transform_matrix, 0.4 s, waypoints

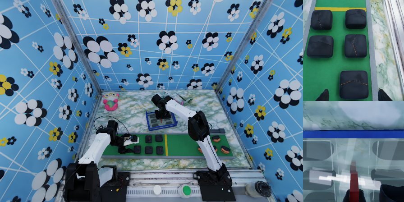R 402 -11 54, 15 2 -99, 17 -98 0, 8. L 163 181 107, -2 -71 -71, -100 1 1, 63. Camera -112 64 893, 63 0 -77, -1 -100 -1
right matrix: 0.973 0.173 0.152 0.402 0.172 -0.985 0.023 -0.011 0.154 0.004 -0.988 0.054; gripper: 0.008
left matrix: 0.001 -1.000 -0.019 0.163 -0.707 0.013 -0.707 0.181 0.707 0.014 -0.707 0.107; gripper: 0.063

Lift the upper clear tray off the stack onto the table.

right matrix: 0.971 0.180 0.160 0.403 0.178 -0.984 0.023 -0.015 0.161 0.007 -0.987 0.091; gripper: 0.000
left matrix: 0.001 -1.000 -0.019 0.163 -0.708 0.013 -0.706 0.181 0.706 0.014 -0.708 0.106
